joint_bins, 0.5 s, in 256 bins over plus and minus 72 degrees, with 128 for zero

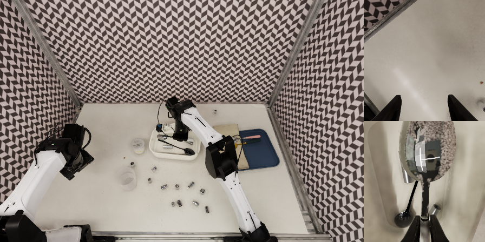R joints 31 145 141 -78 0 -54, 447 -40 66, 10 7 -99, 99 -10 10, 11. L joints 2 73 62 -64 -19 -50, 252 364 150, 21 32 -92, 80 -59 -2, 58. Camera -111 -60 877, 64 1 -77, 0 -100 -1

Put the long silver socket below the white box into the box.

128 128 127 129 129 129 63 128 128 128 128 128 128 167
